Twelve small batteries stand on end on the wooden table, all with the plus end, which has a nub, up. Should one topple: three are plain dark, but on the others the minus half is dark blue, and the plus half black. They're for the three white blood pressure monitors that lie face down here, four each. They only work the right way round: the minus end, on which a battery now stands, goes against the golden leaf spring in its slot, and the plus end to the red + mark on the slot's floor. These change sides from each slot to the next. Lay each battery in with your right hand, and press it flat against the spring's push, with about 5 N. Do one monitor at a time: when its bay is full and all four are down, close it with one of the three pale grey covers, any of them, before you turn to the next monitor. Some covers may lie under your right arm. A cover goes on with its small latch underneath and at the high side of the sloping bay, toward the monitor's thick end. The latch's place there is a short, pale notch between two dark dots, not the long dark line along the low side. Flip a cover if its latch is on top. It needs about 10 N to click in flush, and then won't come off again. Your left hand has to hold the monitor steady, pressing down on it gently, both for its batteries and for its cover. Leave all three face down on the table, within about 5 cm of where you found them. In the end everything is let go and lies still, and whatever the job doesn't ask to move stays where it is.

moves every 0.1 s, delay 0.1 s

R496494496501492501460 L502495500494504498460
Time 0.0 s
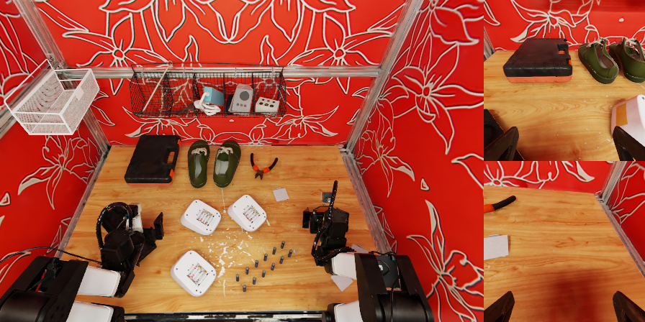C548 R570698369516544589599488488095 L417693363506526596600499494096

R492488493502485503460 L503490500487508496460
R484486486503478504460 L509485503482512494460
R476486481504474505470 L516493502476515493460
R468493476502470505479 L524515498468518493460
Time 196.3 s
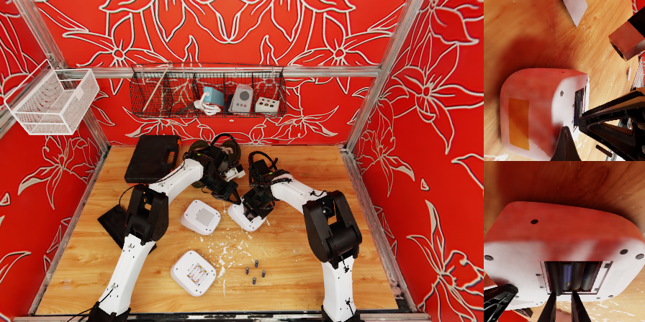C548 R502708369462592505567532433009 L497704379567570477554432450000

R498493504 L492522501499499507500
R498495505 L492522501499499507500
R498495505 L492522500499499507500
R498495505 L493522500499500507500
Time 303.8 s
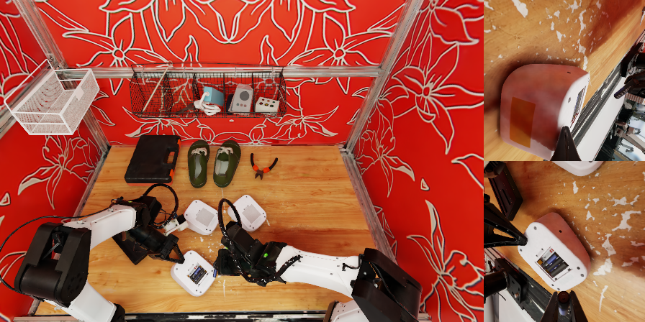C548 R477698320439578516579560512009 L451703326566570472565429474000

R482502501480521494491 L494510498500501505500
R483503500480521494491 L494510498500501505500
R483503500480521494491 L494510498500501505500
R483503500479520494491 L494510498500501505500
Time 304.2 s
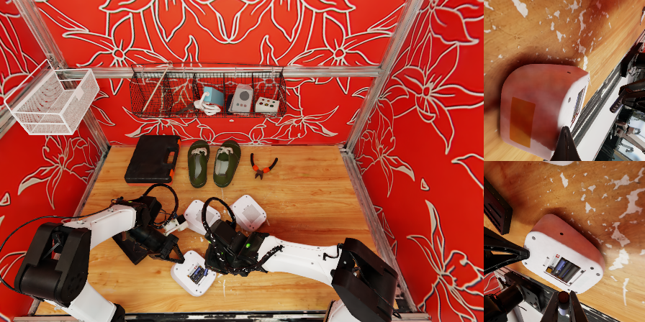C548 R471699321447584511583554485009 L451703326566570472565429474000

R482503499479519494491 L494510498500501505500
R482504498478519494491 L494510498500501505500
R485506496478519494491 L494510498500501505500
R487508496477519494491 L494510498500501505500
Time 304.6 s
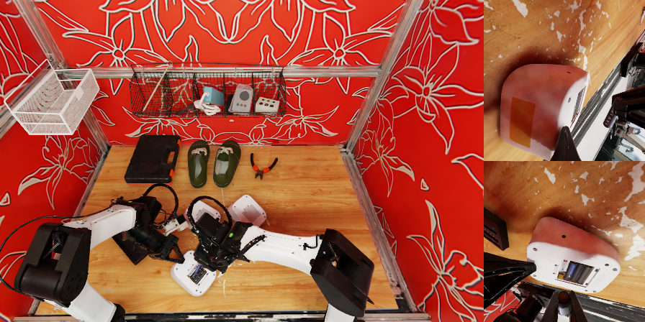C548 R465699322453588503580544461009 L451703326566570472565429474000

R491512497483514495491 L494510498500501505500
R493515499489509497491 L494510498500501505500
R495515500495505498491 L494510498500501505500
R495511502497503499491 L494510498500501505500
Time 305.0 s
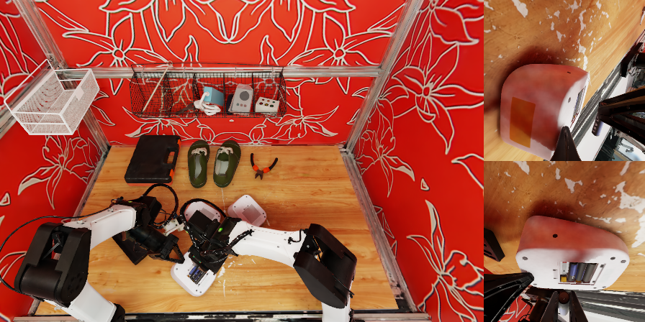C548 R463702321457590494577534446009 L451703326566570472565429474000

R494510504 L494510498500501505500
R493510505 L494510498500501505500
R492511505 L494510498500501505500
R492508505 L494510498500501505500
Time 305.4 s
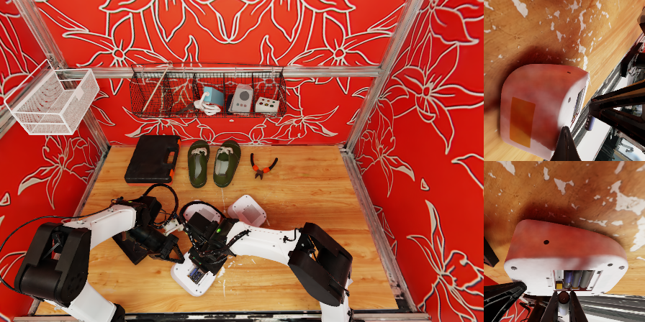C548 R463705320458591493577531444009 L451703326566570472565429474000

R492507505 L494510498500501505500
R493508505 L494510498500501505500
R494507504 L494510498500501505500
R494506504 L494510498500501505500
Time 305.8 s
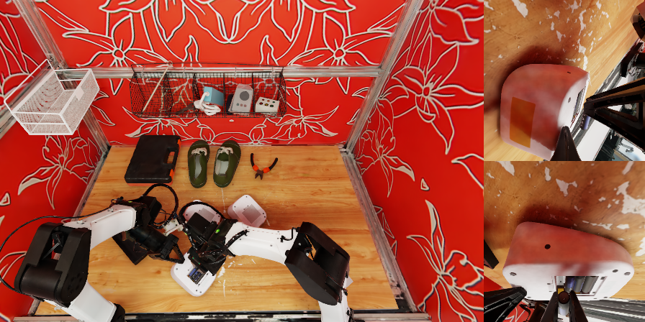C548 R462706321458590493577532444009 L451703326566570472565429474000

R495505503 L494510498500501505500
R495505503 L494510498500501505500
R496505503 L494510498500501505500
R496505503 L494510498500501505500
R496504503 L494510498500501505500
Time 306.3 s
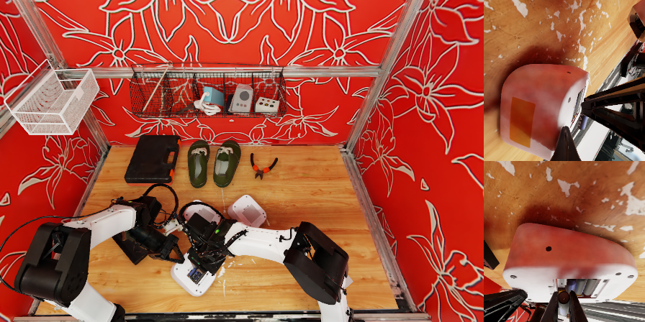C548 R462707321457590493577532444009 L451703326566570472565429474000

R497502502 L494510498500501505500
R498500502 L494510498500501505500
R498498502 L494510498500501505500
R499498501 L494510498500502505500
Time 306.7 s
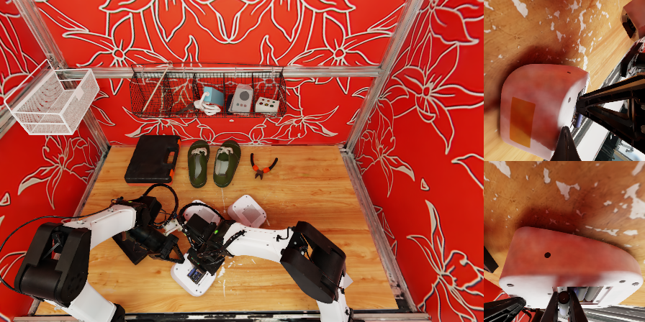C548 R461708321457590493576532443009 L451703326566570472565429474000

R499498501 L494510498500501505500
L494510498500501505500
L494510498500501505500
L494510498500501505500
L494510498500501505500
L494510498500501505500
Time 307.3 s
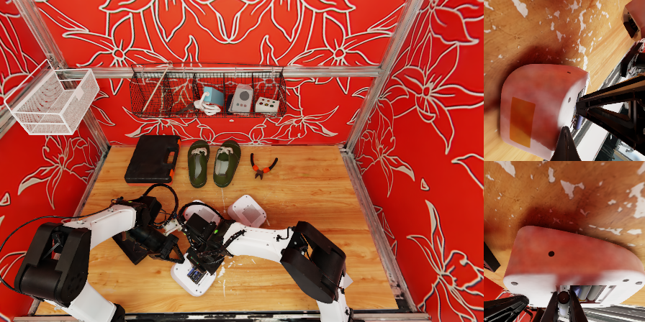C548 R461708322457590493576532443009 L451703326566570472565429474000

R501500500500500500514 L494510498500501505500
R501500500501500500512 L494510498500501505500
R501500500500500500510 L494510498500502505500
L494510498500501505500
L494510498500501505500
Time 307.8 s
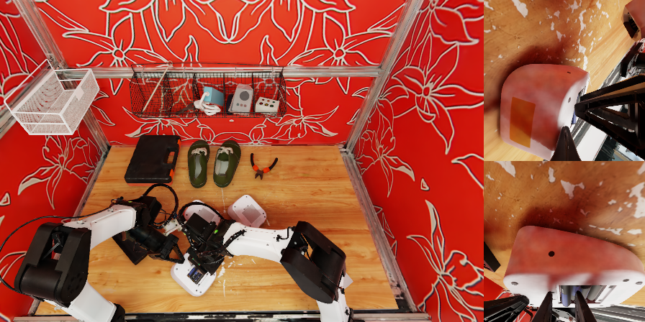C548 R461708322457590493576532443020 L451703326566570472565429474000

L494510498500501505500
R499494493503501500500 L494510498500501505500
R498488487505502500500 L494510498500501505500
R496487484507503499500 L494510498500501505500
R495486483507502499500 L494510498500501505500
R497489487507502499500 L494510498500501505500
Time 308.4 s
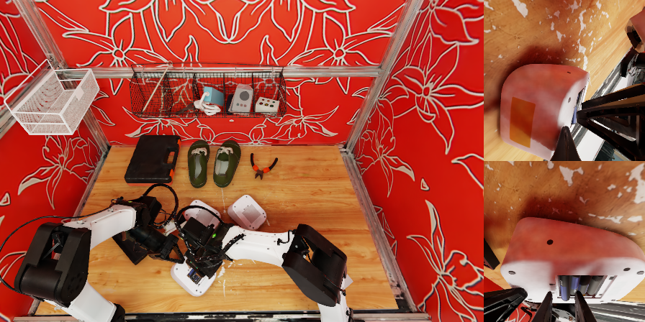C548 R459706319458590496576533444020 L451703326566570472565429474000

R500493494505503499500 L494510498500501505500
R501496499504503499486 L494510498500501505500
R501499501503502499486 L494510498500501505500
R500499500502501499494 L494510498500501505500
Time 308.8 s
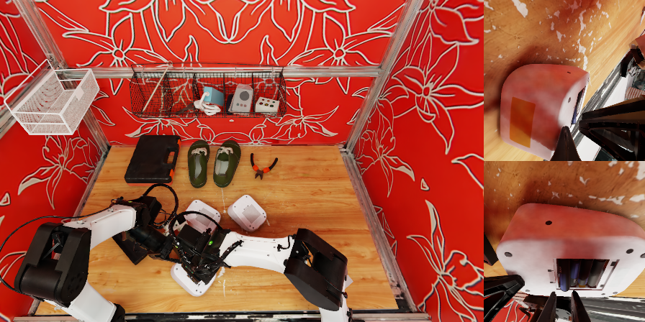C548 R458706317459591500575534443009 L451703326566570472565429474000

R499501500 L494510498500501505500
R499504500501500498500 L494510498500501505500
R499504500 L494510498500501505500
R499503500 L494510498500501505500
R499503500 L494510498500501505500
